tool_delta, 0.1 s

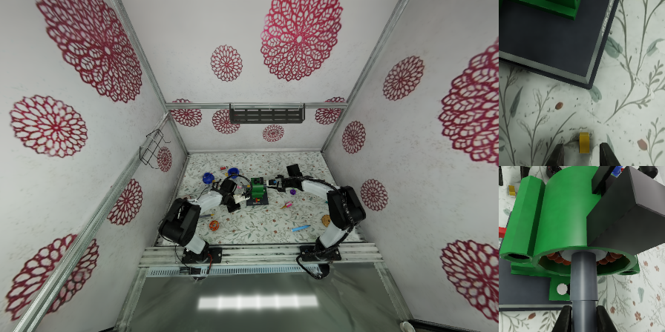R 126 771 495, -78 58 22, -6 -42 90, 18. L -71 849 394, 40 90 16, 34 1 -94, 28. Camera 878, 0 76 65, 100 0 0

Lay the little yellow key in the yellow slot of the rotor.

R500500500500500500482 L495502509500500499499
